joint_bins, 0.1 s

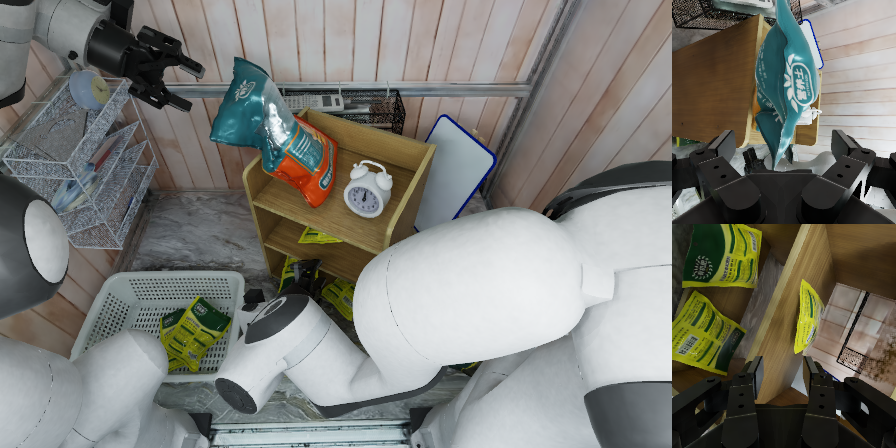R joints 50 -10 25 -155 -68 112 -12, 282 -18 226, 84 -31 -44, 51 17 85, 36. L joints 46 -14 -28 -110 -61 77 -17, 474 193 542, -2 -84 -55, -18 -53 83, 85. Camera -120 -48 890, 63 -2 -78, -2 -100 0

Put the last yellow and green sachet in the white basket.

128 128 128 128 130 127 127 109 128 128 128 128 128 128 128 255
